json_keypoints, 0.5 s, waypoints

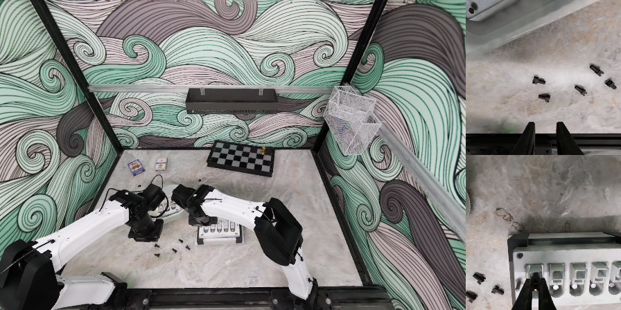R 256 33 96, 28 0 -96, 2 -100 0, 7. L 179 219 97, -2 0 -100, 0 -100 0, 22. Camera -123 -65 854, 69 -1 -72, 0 -100 1
{"right": {"points": [221.6, 32.9, 210.6, 255.4, 47.0, 95.5, 255.9, 20.0, 95.5]}, "left": {"points": [180.9, 219.7, 216.7, 179.1, 198.5, 96.7, 178.9, 240.3, 96.7]}}

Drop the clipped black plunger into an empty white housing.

{"right": {"points": [219.9, 31.6, 201.7, 253.9, 42.9, 86.7, 254.5, 22.9, 86.7]}, "left": {"points": [181.0, 219.6, 216.7, 179.1, 198.5, 96.7, 178.9, 240.3, 96.7]}}
